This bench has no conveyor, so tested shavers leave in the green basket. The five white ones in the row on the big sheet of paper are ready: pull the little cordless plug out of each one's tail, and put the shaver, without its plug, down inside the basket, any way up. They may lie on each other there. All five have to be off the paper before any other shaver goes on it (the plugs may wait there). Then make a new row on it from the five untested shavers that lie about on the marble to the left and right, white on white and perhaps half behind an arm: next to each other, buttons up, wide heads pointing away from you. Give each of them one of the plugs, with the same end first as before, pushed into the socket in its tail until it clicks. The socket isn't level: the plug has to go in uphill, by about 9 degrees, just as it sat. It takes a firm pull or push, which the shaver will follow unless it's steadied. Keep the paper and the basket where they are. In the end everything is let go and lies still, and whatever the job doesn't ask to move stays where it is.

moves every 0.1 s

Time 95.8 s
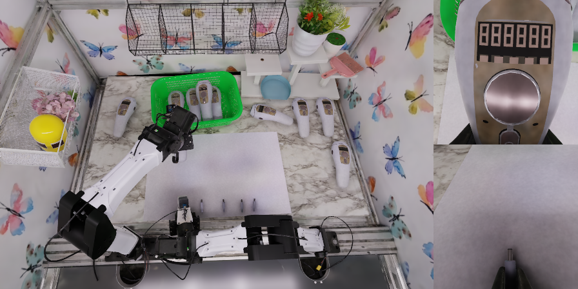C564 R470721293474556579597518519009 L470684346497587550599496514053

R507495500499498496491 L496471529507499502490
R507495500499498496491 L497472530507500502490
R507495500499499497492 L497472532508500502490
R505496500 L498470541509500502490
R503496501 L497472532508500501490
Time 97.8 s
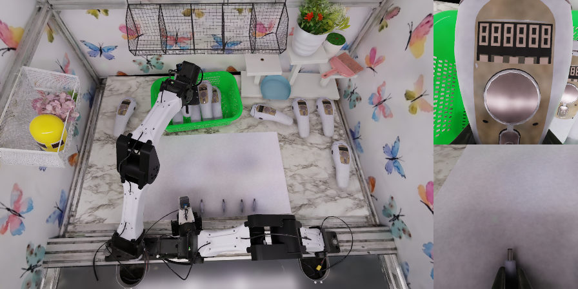C564 R473721292476558578597514520009 L471693397491583555599500516053

L500517508496501499490
L500520505495501499490
L500522503495501499490
L500515501496501498490
L500509501
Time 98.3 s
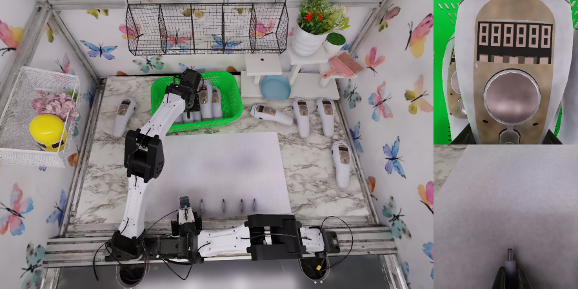C564 R473721293476558578597514520009 L471707397490588547599503515053

L500505502
L501499502
L502498502
L502498502501500499518
L502498502501500499518
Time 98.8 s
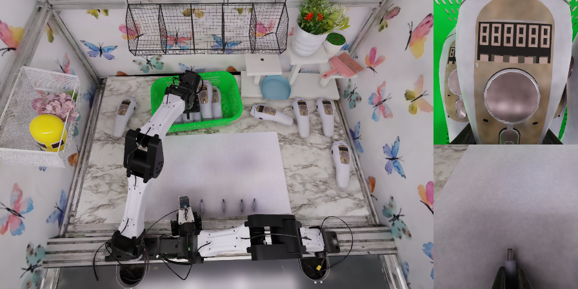C564 R472720293476558578597514520009 L471709398491588547599502515061

L501498502501500499516
hold
L500501496
L501502495
L500490495
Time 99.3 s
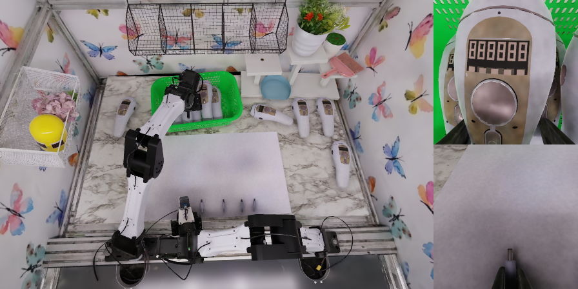C564 R472720293476558578597514520009 L471708399492587549599501515069

L499478496499500500500
L497466496501500501500
L496458496503501502500
L485463489501502504500
L475463484501504506500
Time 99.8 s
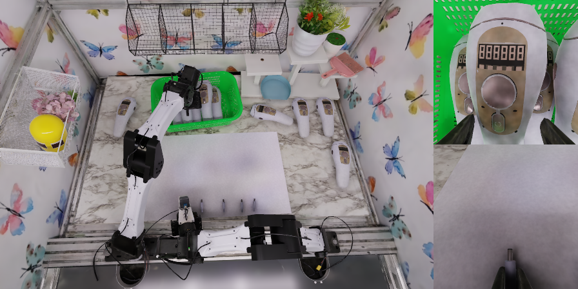C564 R472720293476558578597514520009 L470703397491588547599502513069

L464462481501505507500
L455462480501506508500
L453463483501506508500
L466470489502506506500
L469472491501507506500
